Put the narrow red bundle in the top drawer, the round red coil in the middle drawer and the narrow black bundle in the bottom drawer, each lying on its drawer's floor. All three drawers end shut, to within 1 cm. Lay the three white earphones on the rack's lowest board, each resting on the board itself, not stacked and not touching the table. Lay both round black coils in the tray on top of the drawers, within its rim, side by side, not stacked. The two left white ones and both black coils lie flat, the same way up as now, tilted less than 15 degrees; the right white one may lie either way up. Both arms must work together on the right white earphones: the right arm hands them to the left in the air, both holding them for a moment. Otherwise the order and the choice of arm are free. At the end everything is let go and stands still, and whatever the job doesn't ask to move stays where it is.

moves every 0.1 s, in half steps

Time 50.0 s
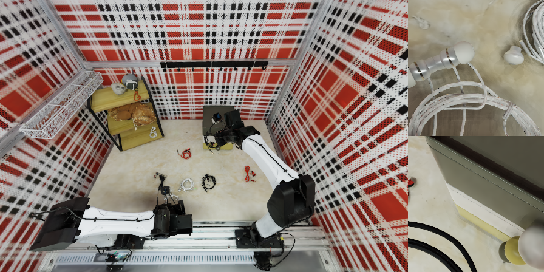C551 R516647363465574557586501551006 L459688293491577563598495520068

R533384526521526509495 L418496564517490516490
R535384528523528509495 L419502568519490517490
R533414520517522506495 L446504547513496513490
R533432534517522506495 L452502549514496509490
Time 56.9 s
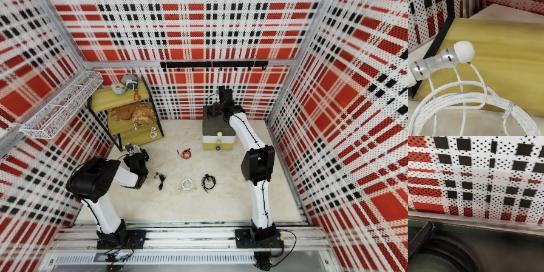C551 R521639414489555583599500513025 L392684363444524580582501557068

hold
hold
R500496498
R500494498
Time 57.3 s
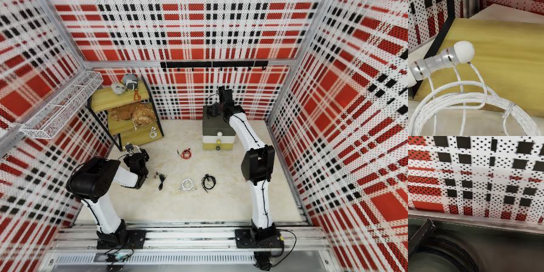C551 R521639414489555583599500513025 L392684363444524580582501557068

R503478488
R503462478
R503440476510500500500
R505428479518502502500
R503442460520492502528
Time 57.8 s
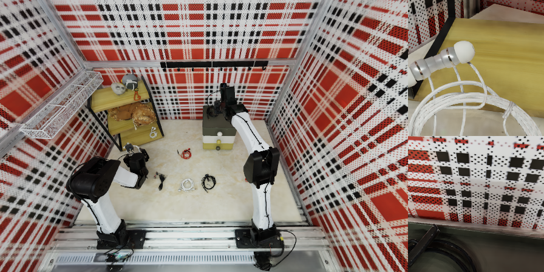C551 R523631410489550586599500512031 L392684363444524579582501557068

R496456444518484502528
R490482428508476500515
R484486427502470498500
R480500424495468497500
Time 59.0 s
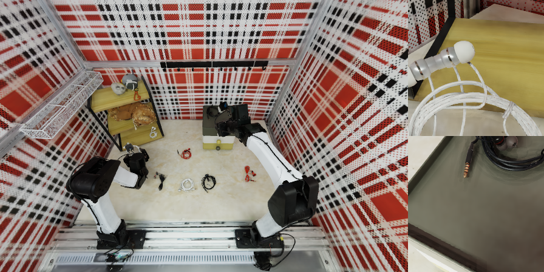C551 R520637372464562570589500546052 L392684363444524579582501557068

R490572418476464488500
R490574418476464487500 L493502511502500500490
R490574418478464487500 L485502523503500503490
R489576420478464487500 L478504532
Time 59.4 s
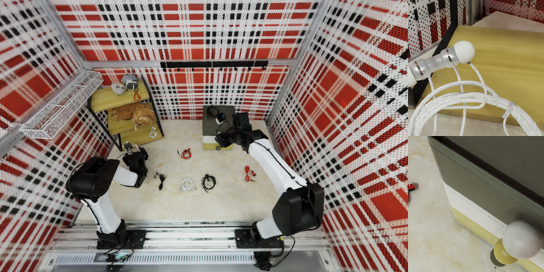C551 R520647360459570558581499558052 L390681365443521579581499559068

R489578420479464485500 L471516545501504504490
R487580419479464485500 L470528553499506506490
R489580420479464485500 L468530560500508508490
R489580420481464485500 L472530559500508508490
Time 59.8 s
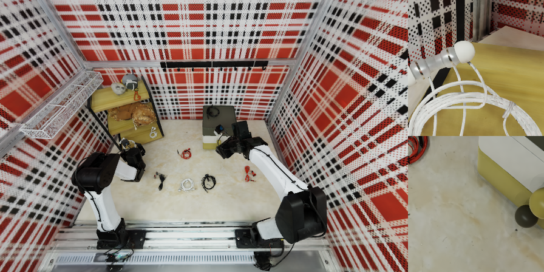C551 R521658350458578547573498568052 L383682373440518578579499561068

R485578419481464485500 L477530556502510509490
R483578418481462485500 L480530555502510509490
R483578420481462485500 L481534549502510509490
R485580421481464485500 L484538546502508509490
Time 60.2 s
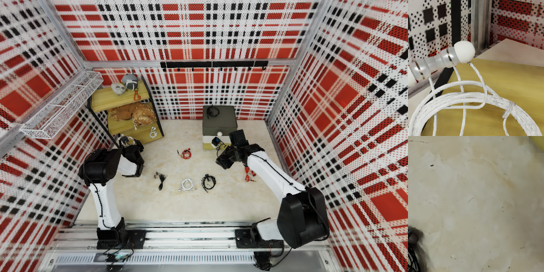C551 R520669340459584536563498578052 L377684381440513579579498561068

R487578421483464486500 L487538540502508509490
R489554440486472491500 L494534527499508506490
R491544449490476492500 L495530523497508505490
R489540457490478492500 L495526521497508505490
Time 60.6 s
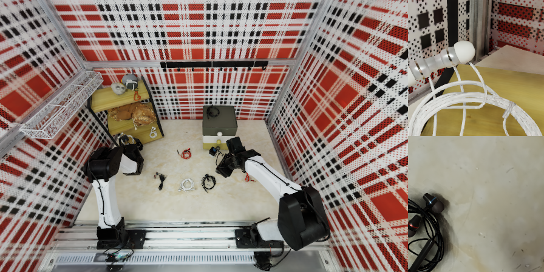C551 R519677332460588527554499584052 L374686386440510579579498561068

R490544453490478492500 L497528524497508505490
R493542457490480492500 L498536518495508505490
R496538462490482492500 L501536515493508503490
R496530470492486492500 L502534511493508503490
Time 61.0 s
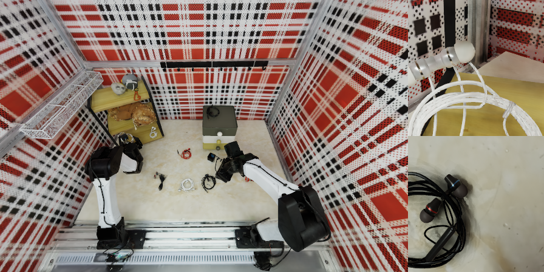C551 R518682328461589522548499588052 L373686389440508580580498560068

R495526474491486494500 L501532513493508503490
R496528472491488494500 L501534513493506503490
R498528471491488494500 L501538515491506502490
R497532469489488493500 L501540515489506502490
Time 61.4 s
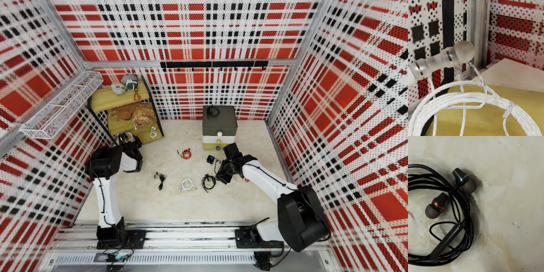C551 R518684326462590521545498589052 L371685391440506580580497560068

R496528470489488493500 L499540514489506502490
R497524475491488494500 L500544510487506501490
R499520477491490496500 L503546507487508501490
R499518479491492496500 L503546507487508503490
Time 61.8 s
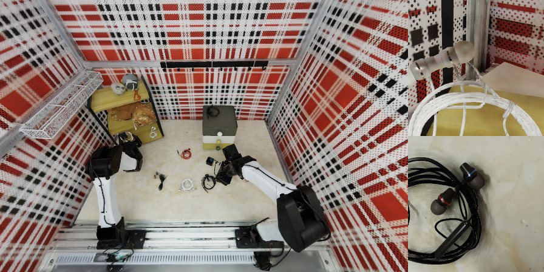C551 R518685325463591520544497590052 L371685391440505580580496560068

R499518479491492496500 L503546507487508503490
R498516481491494496500 L503546507487506503490
R499516479490494498500 L503546505485506503490
R500516482490494498500 L503546503483506502490
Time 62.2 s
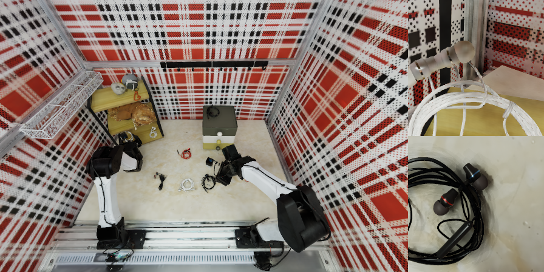C551 R518685325463591520542497591052 L371685392441504581580496559068

R502516484490496498500 L504544501483506502490
R499512485490496498500 L502540500484504500490
R498508489492498498500 L502532498488502499490
R497502495 L505504497
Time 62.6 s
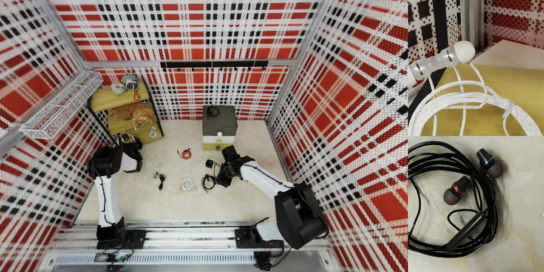C551 R518688323465592515541500591052 L371691392442511581582502558068

R496496501 L506492499
R497494503 L506492499
R497494505 L504492499
R497494505 L504492499
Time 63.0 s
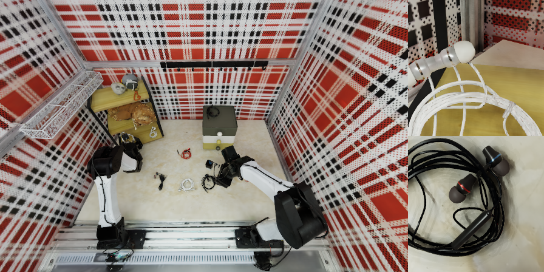C551 R518688322465592514540501591052 L371691392442511581582502558068

R496494507 L502492498
R499494506 L502492498
R499496506 L500492498
L500492498
L500492498
L500492498
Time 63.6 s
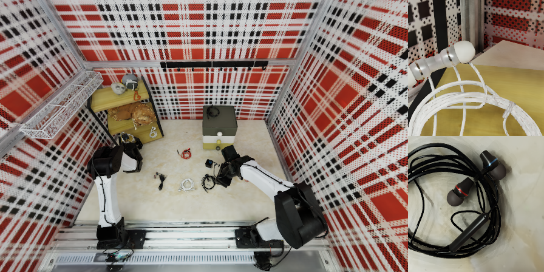C551 R518687323464592515540501591052 L371691392442510581582501558068

L500494498502500500514
L500494500502500500514
L500494500502500500513
L500492502
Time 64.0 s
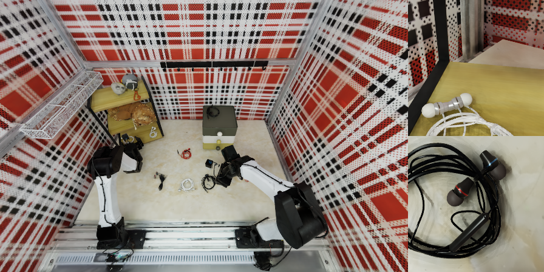C551 R518687323464592515540501591052 L371691392443510581582501558081

L500492502
L500492502
L500494500
L500494500
L500494502
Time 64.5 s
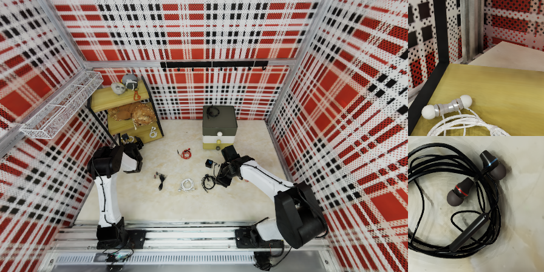C551 R518687323464592515540501591052 L371691392443510581582501558081

L500496500
L509494486
L521492470
L533488452498500500500
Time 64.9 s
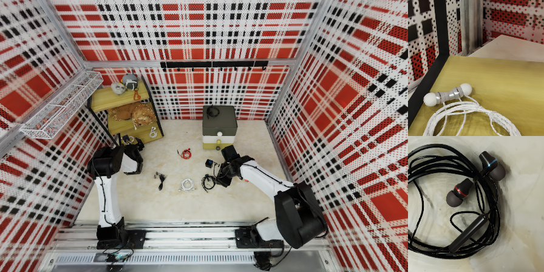C551 R518687323464592515540501591052 L373692389443512582582502557081

L539476445
L542466440497500493500
L543466436490500490500
L530474449490500490500
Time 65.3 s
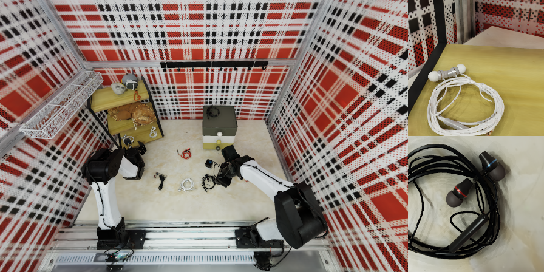C551 R518687323464592515540501591052 L382687379446514583584501555081

L535490455486514489506
L542514452481528492506
L551528448479542493500
L561520458483550494500
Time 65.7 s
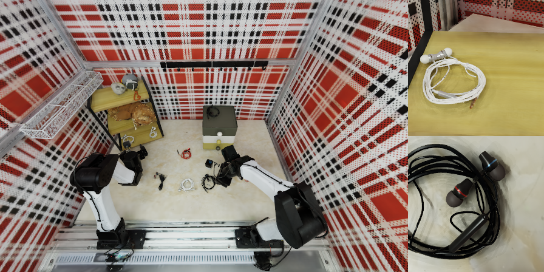C551 R518687323464592515540501591052 L388685370457522588590500544086

L561514466487554495500
L560510468488556497500
L562510469490558500500
L567508466491560502500
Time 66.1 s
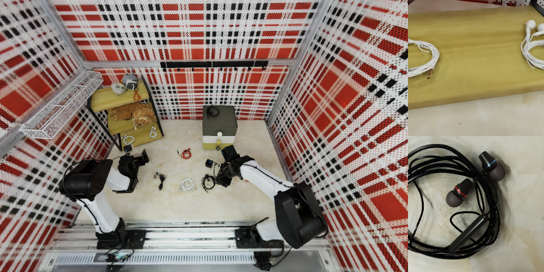C551 R518687323464592515540501591052 L396686364481527594598499521086

L568508464491562502500
L568504464491562502500
L570504462491562502500
L573510459491562502500
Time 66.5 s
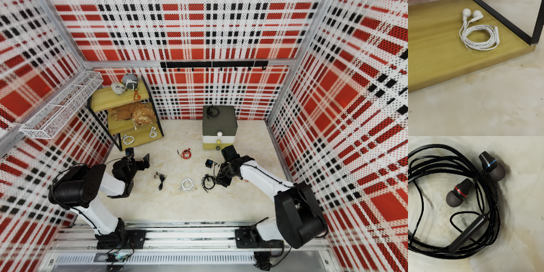C551 R518687323464592515540501591052 L405685359507528596600499493086

L572516453489564504500
L571520450487562503500
L571518448487562503500
L571518446487564503500
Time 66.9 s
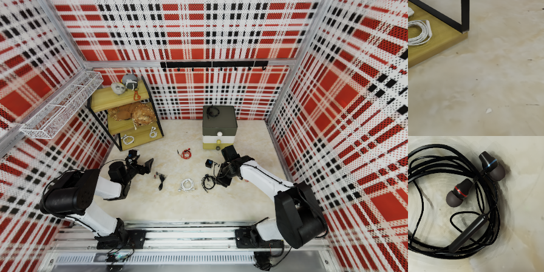C551 R518687323464592515540501591052 L414684353532531589594500466086

L570522442487564505500
L569524440485562505500
L569520440487562503500
L566516443489562504500
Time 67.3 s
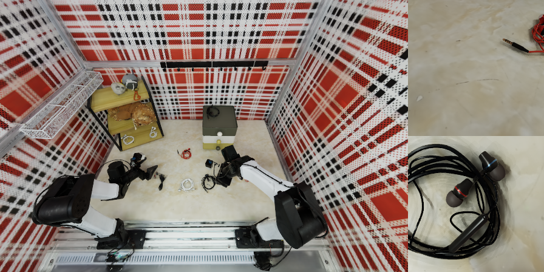C551 R518687323464592515540501591052 L423686346554536576581500442086

L564512445489562504500
L564510443491562504500
L565508439491562502500
L568510435489564502500
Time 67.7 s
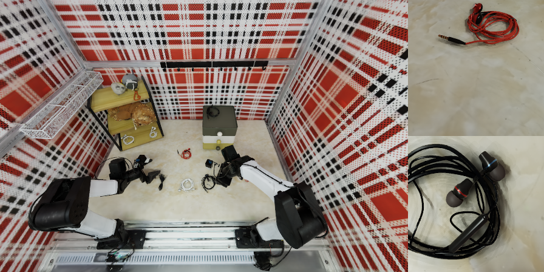C551 R518687323464592515540501591052 L431686340571540558563501422086

R486510507502502500500 L568510433489564502500
R470518514502504502500 L566508433489564502500
R456532523500506500500 L563508428487562501500
R449538527502508500500 L562510424485560501500
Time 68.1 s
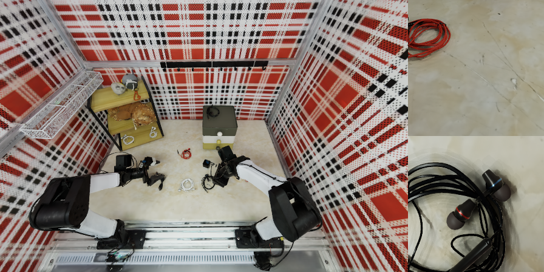C551 R514691324464592514540502591052 L440685335582544536538505408086

R464526525504508501500 L543514436484544498500
R479520520506508501500 L541514435484542496500
R488516518506508501500 L538512439484540496500
R492520510502506498500 L537506447486538497500
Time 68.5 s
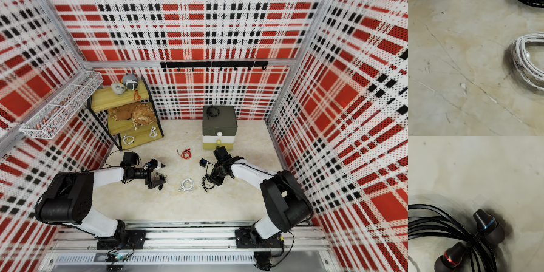C551 R510694327463591516543501590052 L446687329586548518518504402086

R495524503 L534502450487536495500
R498524500 L529500453485530495500
R500522498 L526500457485526495500
R501522494 L524498458485522493500
